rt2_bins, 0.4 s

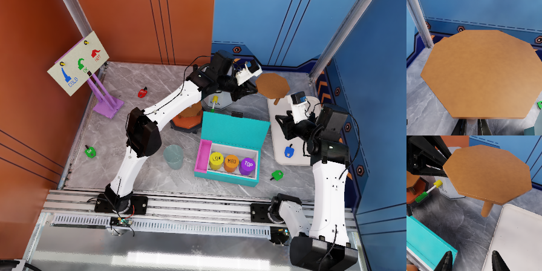R 288 -278 275, 78 35 -52, 44 -90 6, 38. L 408 -180 262, 17 -89 -41, -98 -20 3, 12. Camera -141 -9 913, 46 1 -89, 6 -100 2

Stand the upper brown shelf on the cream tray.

0 134 123 129 140 120 121 151 128 127 128 127 128 128 255
